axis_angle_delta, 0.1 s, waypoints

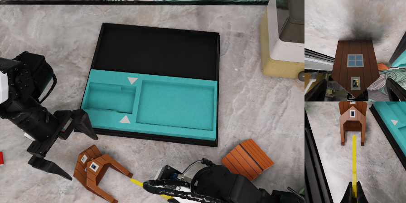R 122 -48 98, 30 63 -72, 91 -42 1, 6. L 211 147 95, -29 -58 -76, 90 -44 0, 92. Camera -24 -11 731, 50 1 -87, 1 -100 -1

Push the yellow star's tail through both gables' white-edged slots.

right position: 0.0 0.0 0.0; rotation: 0.96 -0.29 -0.02 0.5; gripper: 0.0
left position: -0.9 -1.5 -1.5; rotation: -0.85 0.14 -0.50 1.0; gripper: 9.2
